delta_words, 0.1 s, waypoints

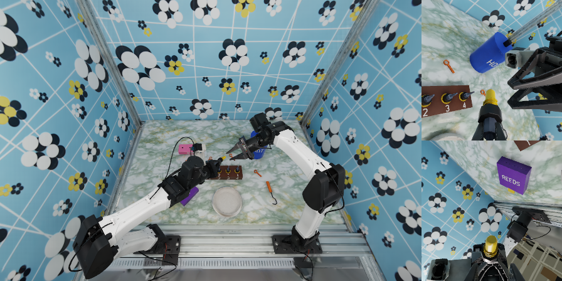R 84 635 423, -83 53 -15, 49 57 -66, 29. L 26 641 390, 62 38 68, 68 -69 -24, 11. Camera 884, 0 78 62, 100 1 0

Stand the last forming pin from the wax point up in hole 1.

R right 53 down 11 away 51 tipaway 22 ccw 2 tipright 15 open 2 L left 13 down 46 away 36 tipnear 27 ccw 16 tipleft 3 close 11
